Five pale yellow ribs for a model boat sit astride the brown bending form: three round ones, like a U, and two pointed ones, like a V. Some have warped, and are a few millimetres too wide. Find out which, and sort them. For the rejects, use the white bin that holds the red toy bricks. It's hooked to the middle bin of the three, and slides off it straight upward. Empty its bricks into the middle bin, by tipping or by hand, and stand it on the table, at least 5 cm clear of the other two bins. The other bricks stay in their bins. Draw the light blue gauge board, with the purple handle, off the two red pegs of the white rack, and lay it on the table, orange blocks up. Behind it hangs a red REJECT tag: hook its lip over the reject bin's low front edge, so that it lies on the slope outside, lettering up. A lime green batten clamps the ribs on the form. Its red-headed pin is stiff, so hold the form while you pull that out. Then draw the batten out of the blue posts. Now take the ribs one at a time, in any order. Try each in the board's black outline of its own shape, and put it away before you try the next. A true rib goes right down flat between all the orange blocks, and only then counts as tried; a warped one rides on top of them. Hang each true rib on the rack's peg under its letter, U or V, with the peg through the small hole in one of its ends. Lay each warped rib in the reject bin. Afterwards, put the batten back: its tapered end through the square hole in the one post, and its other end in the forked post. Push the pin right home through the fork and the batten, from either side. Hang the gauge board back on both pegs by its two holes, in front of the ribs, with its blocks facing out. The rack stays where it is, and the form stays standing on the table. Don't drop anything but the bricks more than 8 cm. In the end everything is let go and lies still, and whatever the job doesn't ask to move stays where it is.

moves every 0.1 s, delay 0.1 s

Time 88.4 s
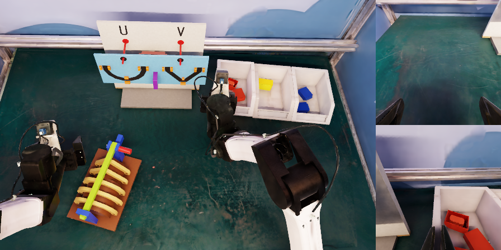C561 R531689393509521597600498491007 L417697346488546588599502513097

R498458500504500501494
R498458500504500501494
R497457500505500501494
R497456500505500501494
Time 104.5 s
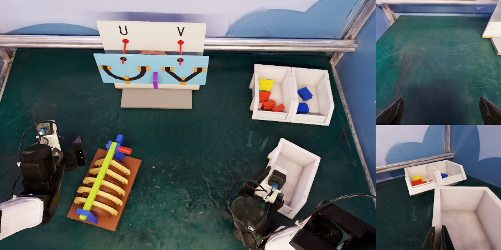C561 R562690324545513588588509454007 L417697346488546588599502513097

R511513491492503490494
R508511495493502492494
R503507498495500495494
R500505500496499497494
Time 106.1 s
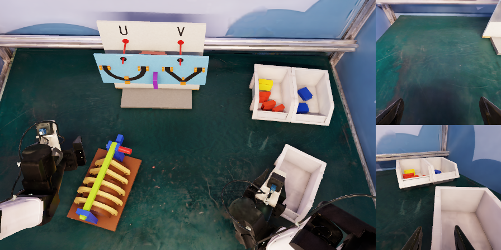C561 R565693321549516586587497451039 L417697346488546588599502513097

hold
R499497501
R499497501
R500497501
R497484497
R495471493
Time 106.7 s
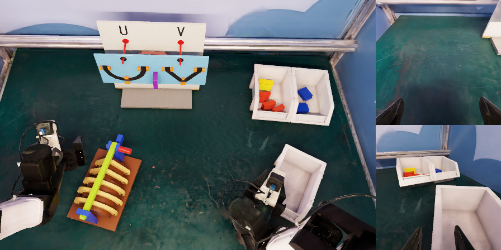C561 R565693321548516586587497451039 L417697346488546588599502513097

R482462500500498501500
R473466506496498496500
R470485513492497491500
R471497516491496490500
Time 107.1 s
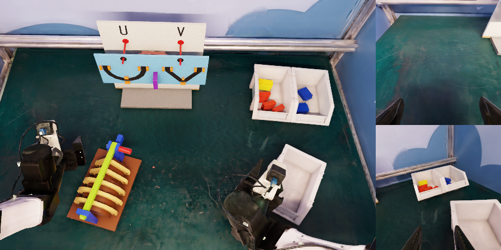C561 R556678324543515589589509456039 L417697346488546588599502513097

R472503518492496491500
R478503514494496494500
R474498518496495496500
R471496520496495497500
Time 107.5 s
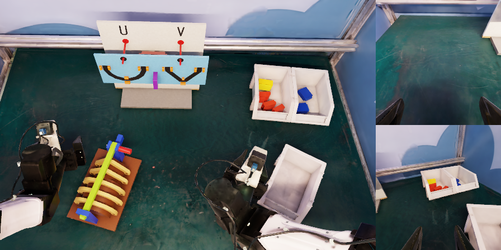C561 R548677329541518590591503458039 L417697346488546588599502513097

R464495526496494497500
R474496519497495498500
R474498518496494497500
R472499519496494497500
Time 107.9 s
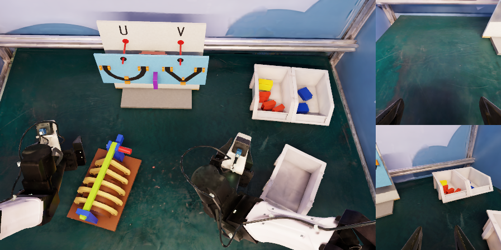C561 R539675336536519591593503463039 L417697346488546588599502513097

R463496525496493497500
R472498519497494497500
R473500518497494497500
R470501520497493497500
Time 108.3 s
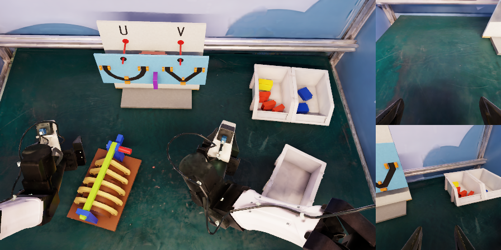C561 R530673342531521593595503468039 L417697346488546588599502513097

R462499525497492497500
R471499519498494497500
R471500518498493497500
R469502520498493497500
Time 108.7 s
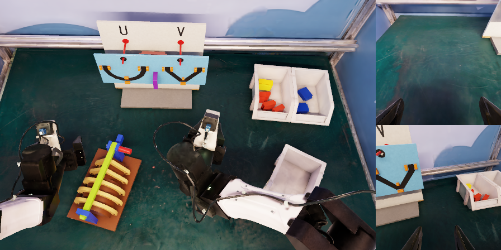C561 R520672348525521594596502474039 L417697346488546588599502513097

R460502525499492497500
R469502519499493497500
R469502518500493497500
R467500520501492498500
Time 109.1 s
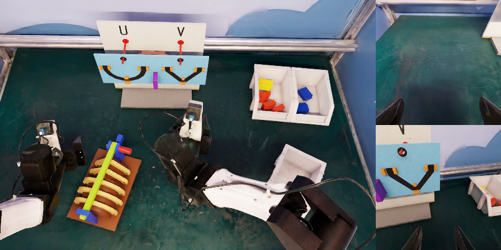C561 R511672354520522595598500479039 L417697346488546588599502513097

R458498526502491499500
R467499519501492500500
R468498518501492500500
R468498518501493500500
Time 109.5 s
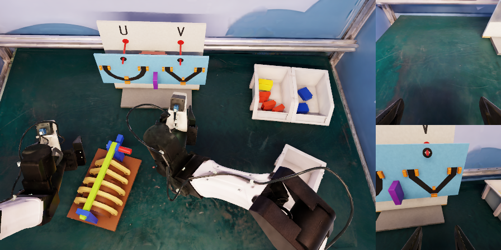C561 R501672360513522597599500486039 L417697346488546588599502513097

R466498520502493499500
R470502518501493498500
R478504512500494498500
R481502510501495498500
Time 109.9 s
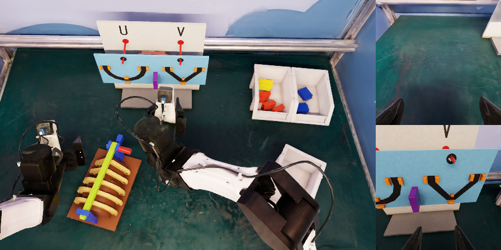C561 R492671366507521598600500493039 L417697346488546588599502513097

R483501509501496499500
R484501509501496499500
R485502509500496499500
R486502508500497499500
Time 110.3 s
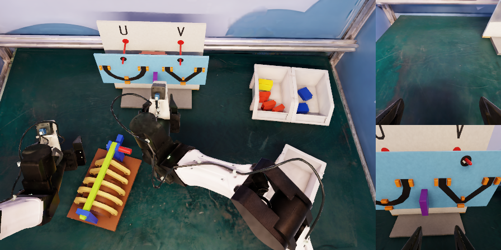C561 R488671368504520598600501496039 L417697346488546588599502513097

R487503508500497499500
R488504507500497498500
R489506506500497498500
R491505505500498498500
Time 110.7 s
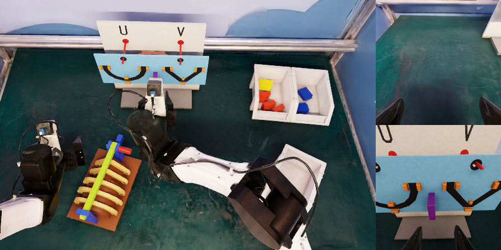C561 R486670370502520598600501497039 L417697346488546588599502513097

R494505504
R495504503
R496504503
R496503503
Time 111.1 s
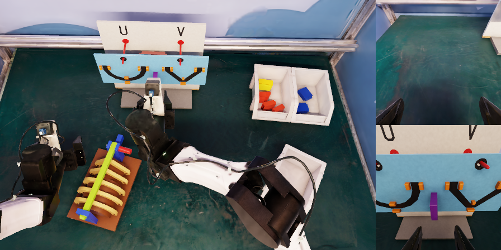C561 R485671370502520598600501498039 L417697346488546588599502513097

R496504503
R496503502
R498502501
hold
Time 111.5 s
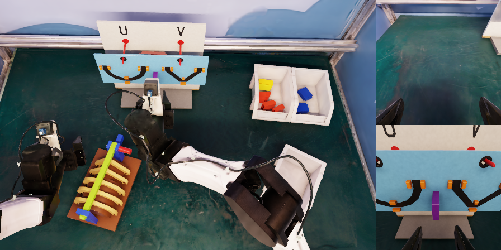C561 R484672371501520598600499499039 L417697346488546588599502513097

R499498501
R499498500
R499498500
hold
